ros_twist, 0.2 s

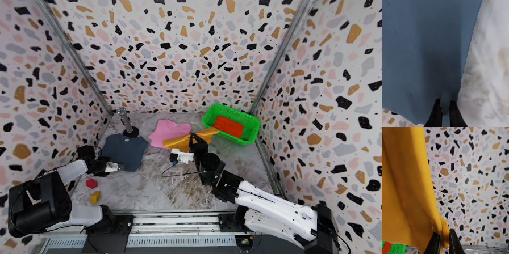R 277 -81 336, 96 26 -2, 0 7 100, 9. L 284 400 29, 41 -3 -91, -91 7 -42, 9. Camera -56 -59 798, 64 -2 -77, -1 -100 1

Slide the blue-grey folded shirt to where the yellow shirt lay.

right_twist: {linear: {x: 0.069, y: -0.085, z: -0.003}, angular: {x: -0.01, y: 0.04, z: -0.31}}
right_gripper: {position: 0.000}
left_twist: {linear: {x: 0.000, y: -0.003, z: 0.000}, angular: {x: 0.00, y: 0.00, z: 0.00}}
left_gripper: {position: 0.000}
